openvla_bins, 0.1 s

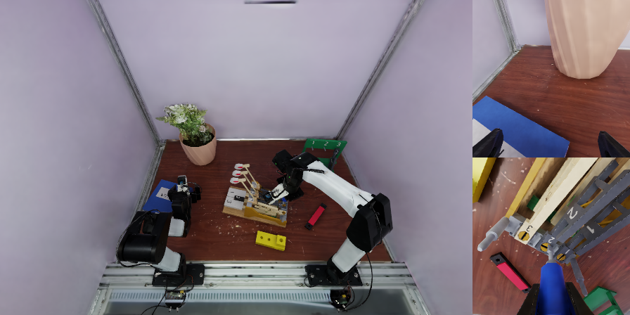R 217 167 816, 2 60 80, -40 -73 56, 23. L -247 139 917, -18 -54 82, 98 -8 16, 86. Camera 884, -1 -64 -77

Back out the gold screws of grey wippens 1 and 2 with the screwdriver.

128 127 127 129 129 130 35 128 128 128 128 128 128 255
